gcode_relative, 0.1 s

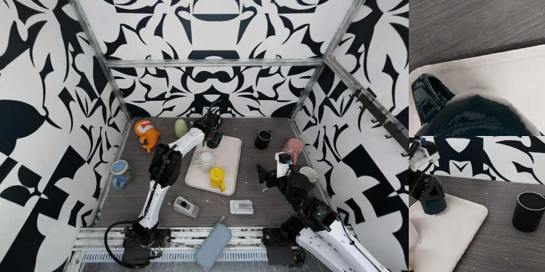R 234 -217 242, 93 22 -29, 23 -97 0, 94. L 504 1 99, 53 -25 -81, -44 -90 0, 80. Camera -126 63 885, 63 -1 -78, -1 -100 1

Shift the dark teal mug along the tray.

T2 G91 G1 X-0.2 Y-0.3 Z-2.0 A0.0 B0.0 C0.0 S38.4
